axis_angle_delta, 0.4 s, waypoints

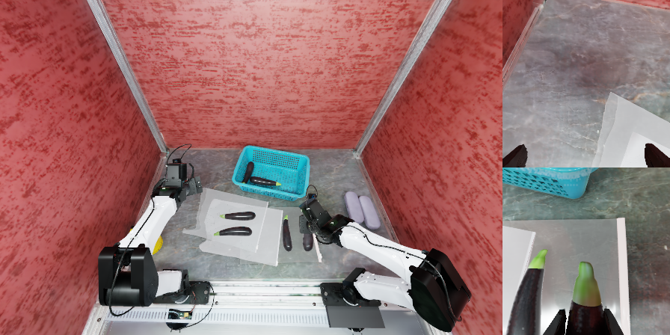R 249 -175 86, 52 5 -85, 4 -100 -3, 28. L 366 332 173, 66 19 -73, 26 -96 -1, 91. Camera -116 49 880, 64 1 -77, 1 -100 0

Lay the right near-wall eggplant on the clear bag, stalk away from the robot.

right position: -0.1 0.8 -3.6; rotation: 0.01 0.05 1.00 7.8; gripper: 0.0
left position: 0.0 0.0 0.0; gripper: 9.1
